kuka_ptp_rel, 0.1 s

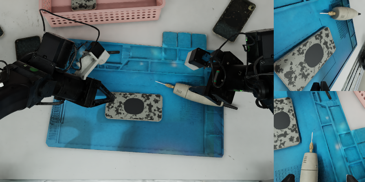R joints 9 80 43 -24 -35 -53, 287 -155 107, 31 63 -71, 93 -34 11, 59. L joints -25 94 46 -18 45 -11, 245 59 76, -3 -76 -65, -40 -59 70, 0. Camera -5 -6 859, 32 0 -95, 0 -100 0

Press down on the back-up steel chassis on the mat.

R: PTP_REL {A1 0.08, A2 0.06, A3 0.08, A4 -0.04, A5 0.15, A6 0.12}
R: GRIP(58.9)
L: PTP_REL {A1 0.45, A2 -0.39, A3 -1.56, A4 2.42, A5 0.34, A6 -3.14}
